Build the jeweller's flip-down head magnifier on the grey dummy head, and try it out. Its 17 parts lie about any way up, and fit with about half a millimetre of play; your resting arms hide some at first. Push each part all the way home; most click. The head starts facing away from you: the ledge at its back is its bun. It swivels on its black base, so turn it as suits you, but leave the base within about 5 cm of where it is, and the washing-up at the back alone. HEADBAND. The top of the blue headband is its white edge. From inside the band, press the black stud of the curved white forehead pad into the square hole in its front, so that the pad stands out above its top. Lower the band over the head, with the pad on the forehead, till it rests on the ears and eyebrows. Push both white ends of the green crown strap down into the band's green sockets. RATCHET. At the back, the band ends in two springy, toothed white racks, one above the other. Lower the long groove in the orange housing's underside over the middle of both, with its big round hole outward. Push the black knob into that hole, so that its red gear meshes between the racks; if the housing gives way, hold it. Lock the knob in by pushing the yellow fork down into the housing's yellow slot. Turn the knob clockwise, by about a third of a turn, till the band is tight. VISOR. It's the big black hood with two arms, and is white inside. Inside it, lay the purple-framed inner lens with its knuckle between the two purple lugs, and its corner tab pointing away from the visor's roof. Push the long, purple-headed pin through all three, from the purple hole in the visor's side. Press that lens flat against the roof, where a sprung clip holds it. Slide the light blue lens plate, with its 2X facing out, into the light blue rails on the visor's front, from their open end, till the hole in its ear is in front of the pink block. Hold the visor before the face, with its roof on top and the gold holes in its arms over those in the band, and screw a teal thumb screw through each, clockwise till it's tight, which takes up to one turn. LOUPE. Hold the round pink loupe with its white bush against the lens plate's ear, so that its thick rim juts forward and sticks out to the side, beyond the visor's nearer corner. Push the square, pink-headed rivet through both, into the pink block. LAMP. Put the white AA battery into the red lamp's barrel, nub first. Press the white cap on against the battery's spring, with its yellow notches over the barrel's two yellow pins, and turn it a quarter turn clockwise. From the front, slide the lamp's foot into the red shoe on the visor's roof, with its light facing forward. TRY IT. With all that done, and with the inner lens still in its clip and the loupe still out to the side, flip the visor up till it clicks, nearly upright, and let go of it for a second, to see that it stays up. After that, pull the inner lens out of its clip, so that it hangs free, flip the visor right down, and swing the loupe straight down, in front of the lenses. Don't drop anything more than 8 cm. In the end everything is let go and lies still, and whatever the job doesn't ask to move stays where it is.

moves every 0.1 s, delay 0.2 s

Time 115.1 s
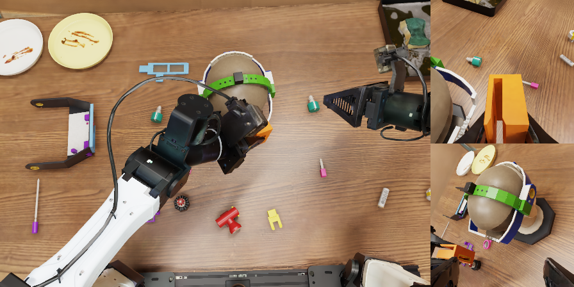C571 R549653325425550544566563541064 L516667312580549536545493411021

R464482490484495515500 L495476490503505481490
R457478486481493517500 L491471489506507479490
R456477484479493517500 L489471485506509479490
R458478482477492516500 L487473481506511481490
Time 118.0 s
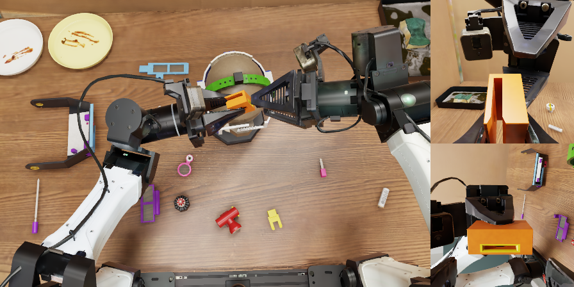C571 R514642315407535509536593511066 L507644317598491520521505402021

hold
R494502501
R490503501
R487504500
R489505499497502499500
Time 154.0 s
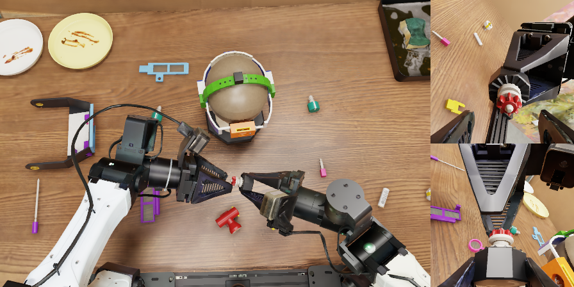C571 R509675290410521539522446581036 L501674289596526491515421441049

L501496501
hold
hold
hold
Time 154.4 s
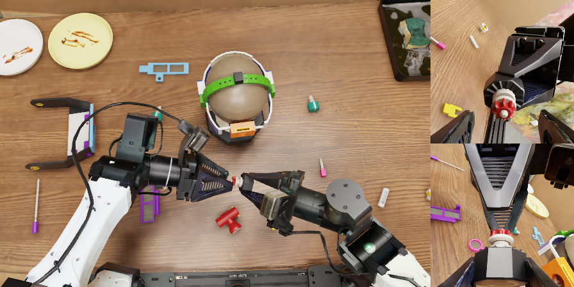C571 R509675290410521539522446581036 L501672290597523490512421440049

hold
hold
L493502505506499501500
L485502510512498502500
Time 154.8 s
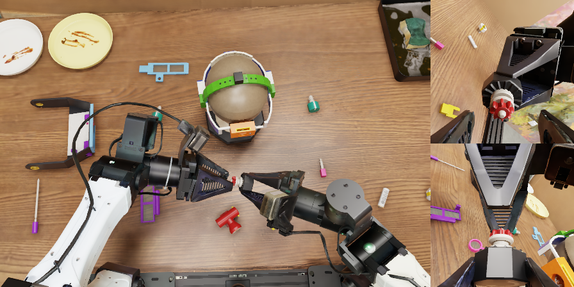C571 R509675290410521539522446581036 L501672290597522489512420441049

R499503505494505500490 L484503515521498503500
R499507510488510500490 L488504518529499503500
R499508513483514500490 L489506518531499505500
R500508516481517500490 L489508519530498507500
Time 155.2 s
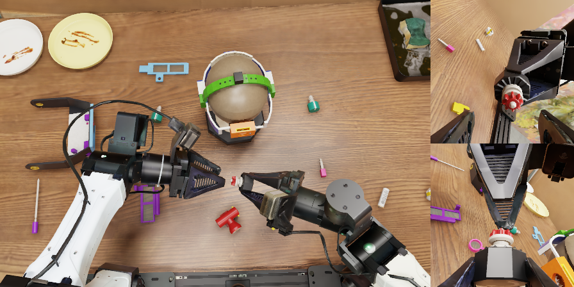C571 R509675290411521539523447582036 L497672293597524494515424436049

R500501519482520502490 L488508520530498508500
R501498520483521503490 L487508519529498509500
R503499520483523503490 L486508519529498510500
R503499519484524503490 L486507520529498510500
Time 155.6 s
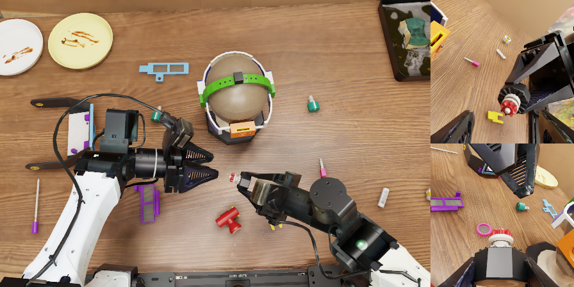C571 R509682293417533545532462587036 L494673298596527502518443420049

R504498518485525503490 L485506520529497511500
R505498518487526504490 L485505520529497511500
R506497518488527504490 L484505518528497512500
R507497518489528504490 L483505516527497513500
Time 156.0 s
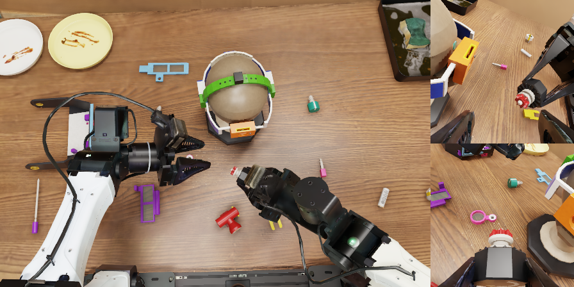C571 R510686297430545555552479583036 L490675305593532515525471408049

R508495517491529505490 L488505510519498510500
R509493516493530506490 L493505504512499507500
R510491515495530506490 L497505500507500505500
R511490515497531506490 L497504499505499504500
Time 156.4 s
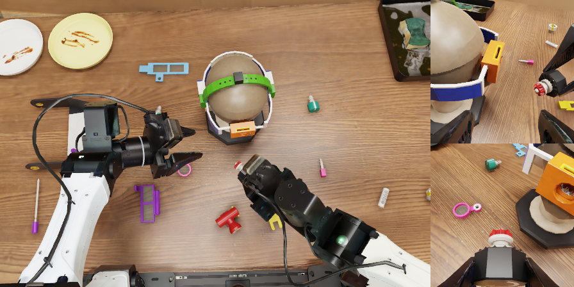C571 R512690300445553564571488570036 L485675310590536525529493404049

R511487514500531507490 L498504499504499504500
R511484512502532508490 L498504499503499503500
R510482512505532509490 L498504498502499503500
R509479512508532509490 L499505497
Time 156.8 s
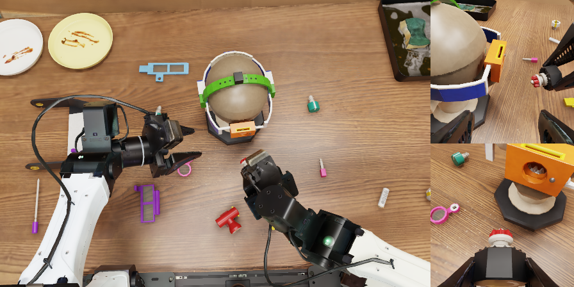C571 R514691301463557574587493549036 L485675310589537526529498404049

R504480514508525508490 L499504498
R499480515508518507490 L500502499
R496482514507512506490
R493484512506508505490
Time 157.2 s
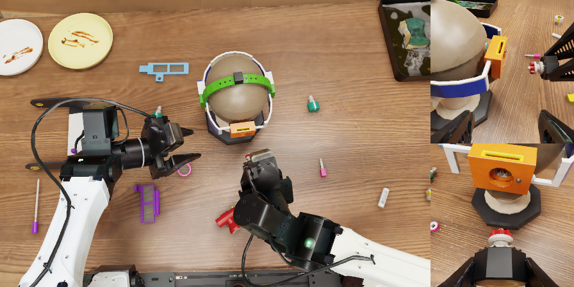C571 R516690303479554582596495528036 L485676310588538527530500404049

R492485510505506503490
R492486509504505502490
R492486509504505503490
R493487508504504502490
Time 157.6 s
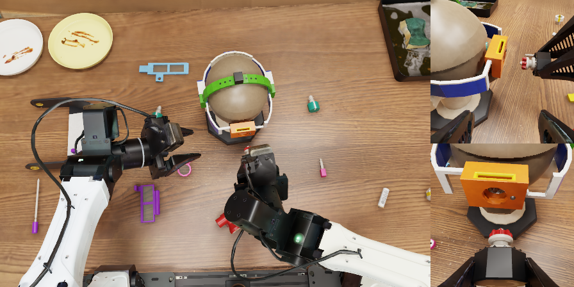C571 R514688306485550585598497518036 L485676310588538528530500405049

R495488507503504502490
R496488505503503502490
R497488504503502502490
R498490504503502501490
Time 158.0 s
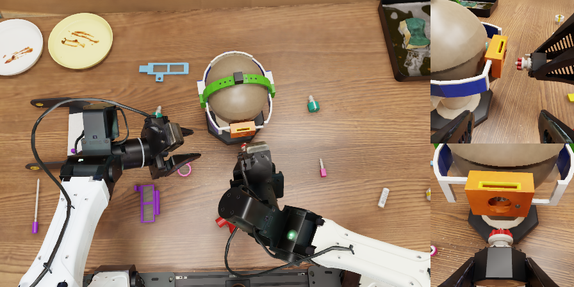C571 R513688308487549586599498516036 L485676310588538528530500405049

R498490504503502501490
R498490504503502501490
R498491503502502501490
R499495502
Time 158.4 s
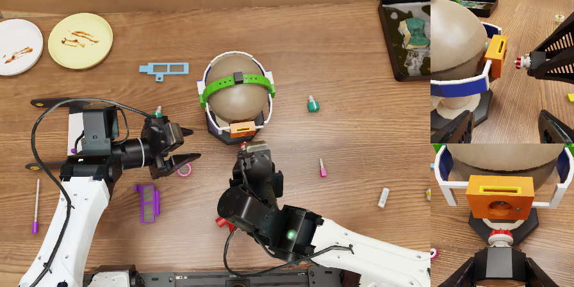C571 R513687308487548587599499516036 L485676310588538528530500405049

hold
hold
hold
hold
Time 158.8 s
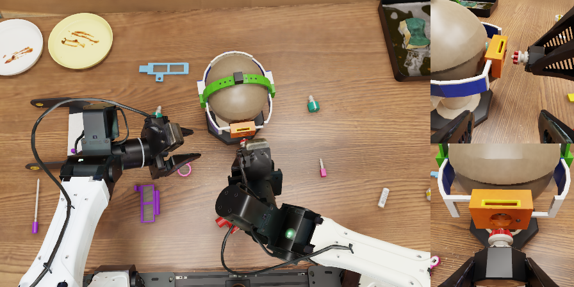C571 R512685309488546588599500514036 L485676310588538528530500405049

hold
hold
R499501501501501500490
R498501503503502500490
R498500504503502500490
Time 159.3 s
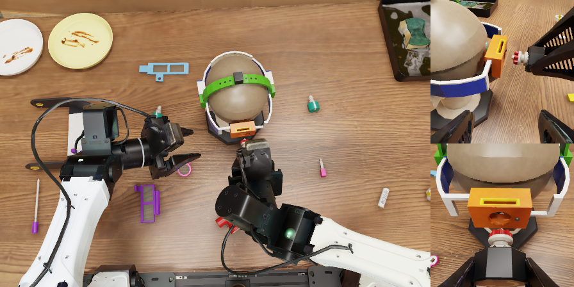C571 R512685309488547588599499514036 L485676310588538528530500405049

R499499505
R500499504
R500498503
R501498503
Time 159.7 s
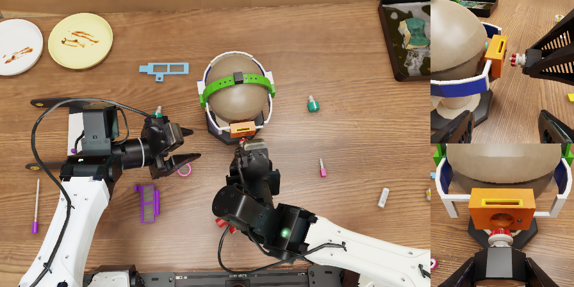C571 R512686310490545589599498512036 L485676310588538528530500405049

R501498503
R501498503
R501498503
R501499502
hold
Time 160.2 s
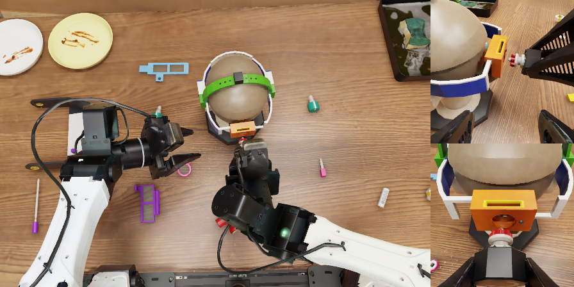C571 R511685310489545589599499512036 L485676310588538528530500405049

hold
hold
R502501499
R503501497
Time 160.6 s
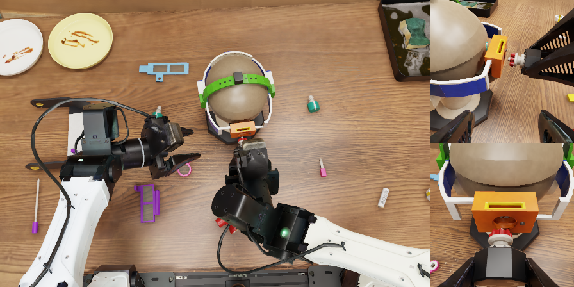C571 R511685310489544589599499513036 L485676310588538528530500405049

R503501497
R503501497
R503502497
R502502497
R502502497
R502501497
R503502497
R503502498
R503502498
R503502498
